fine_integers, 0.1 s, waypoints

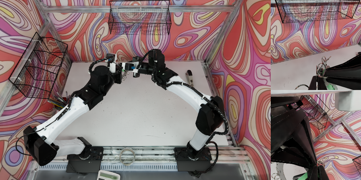R 354 79 375, 32 94 -11, 69 -15 71, 2. L 352 106 364, 93 -29 -21, -30 -95 -1, 2. Camera -184 -1 937, 56 2 -83, 1 -100 -2
35431,7863,37527,-11215,-18204,-18644,194,35155,10556,36354,22823,-3597,18397,161

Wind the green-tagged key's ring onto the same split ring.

35808,7781,37653,-11649,-17664,-18284,0,35055,10348,36347,22723,-3749,18279,0
